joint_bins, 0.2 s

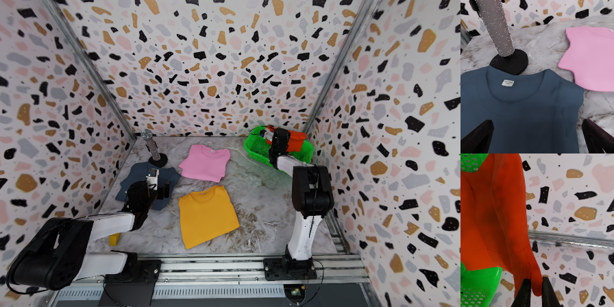R joints 2 117 76 30 32 -87, 577 -371 214, 85 -50 -16, 16 -3 99, 9. L joints -7 82 17 38 -7 5, 356 280 86, 90 1 -44, -5 -99 -13, 93. Camera -56 -59 798, 64 -2 -77, -1 -100 1

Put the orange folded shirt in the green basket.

132 117 128 86 128 146 0 128 128 128 128 128 128 255
